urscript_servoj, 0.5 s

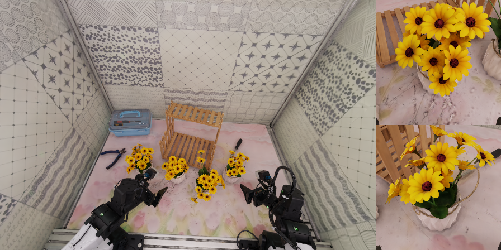R joints -8 25 21 -28 -27 -16, 227 -261 155, 81 34 -49, 38 -93 -1, 93. L joints -30 31 21 -19 4 3, 210 165 156, 70 -52 -49, -59 -81 0, 94. Camera -59 39 857, 67 0 -75, 4 -100 3
servoj([-0.1389, 0.4364, 0.3654, -0.4900, -0.4685, -0.2845]) # right
rq_move(3) # right
servoj([-0.5303, 0.5381, 0.3649, -0.3391, 0.0695, 0.0589]) # left
rq_move(2) # left

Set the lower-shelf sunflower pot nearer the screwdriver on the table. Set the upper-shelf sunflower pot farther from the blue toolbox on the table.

servoj([-0.1420, 0.4230, 0.3845, -0.5114, -0.4808, -0.2912]) # right
rq_move(0) # right
servoj([-0.5265, 0.5290, 0.3874, -0.3623, 0.0749, 0.0590]) # left
rq_move(0) # left
